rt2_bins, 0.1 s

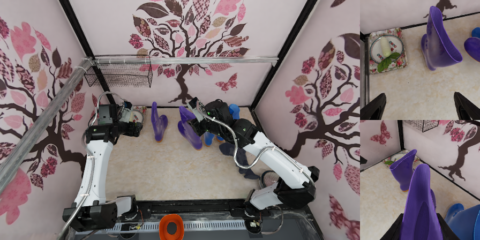R 300 -8 377, 69 51 -51, 65 -75 12, 41. L 330 291 304, 69 -18 -70, -26 -97 -1, 95. Camera -123 60 882, 64 -1 -77, -2 -100 0

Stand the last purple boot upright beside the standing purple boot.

0 136 132 127 130 127 121 255 128 128 128 128 128 128 0
